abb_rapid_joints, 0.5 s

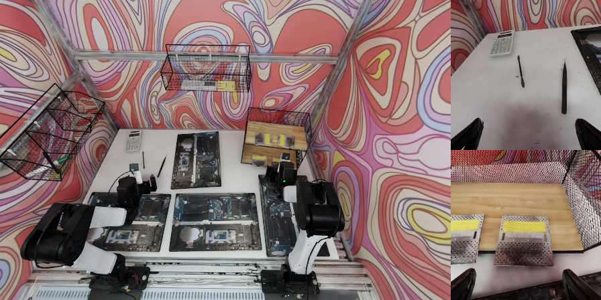R joints -2 107 43 30 6 4, 457 -333 39, 82 -13 -55, -16 -99 0, 94. L joints -5 89 20 45 -15 2, 379 320 79, 90 20 -39, 17 -98 -13, 94. Camera -85 -71 846, 64 1 -77, 2 -100 1
T_ROB_R: MoveAbsJ [-1.5,107.4,43.3,29.8,5.6,4.4], vmax, fine, tool0;
T_ROB_R: g_MoveTo 94.0;
T_ROB_L: MoveAbsJ [-4.6,88.6,20.5,45.0,-15.5,2.2], vmax, fine, tool0;
T_ROB_L: g_MoveTo 93.7;

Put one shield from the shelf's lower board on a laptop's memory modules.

T_ROB_R: MoveAbsJ [-2.4,111.8,46.1,31.4,4.9,3.8], vmax, fine, tool0;
